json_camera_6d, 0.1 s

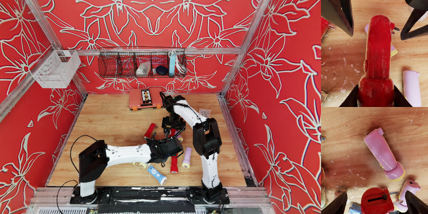R 77 143 894, 0 70 72, 99 12 -11, 91. L 54 220 840, 26 -2 97, 97 -1 -26, 46. Camera 882, -1 -64 -77
{"right": {"position": [0.077, 0.143, 0.894], "rotation": [0.165, -0.705, 0.689, 0.986, 0.119, -0.113], "gripper": 0.091}, "left": {"position": [0.054, 0.220, 0.840], "rotation": [-0.012, -1.000, -0.016, 0.966, -0.007, -0.259], "gripper": 0.046}}

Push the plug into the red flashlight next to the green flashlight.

{"right": {"position": [0.079, 0.136, 0.890], "rotation": [0.191, -0.742, 0.642, 0.968, 0.251, 0.001], "gripper": 0.091}, "left": {"position": [0.054, 0.220, 0.840], "rotation": [-0.011, -1.000, -0.016, 0.966, -0.007, -0.259], "gripper": 0.028}}
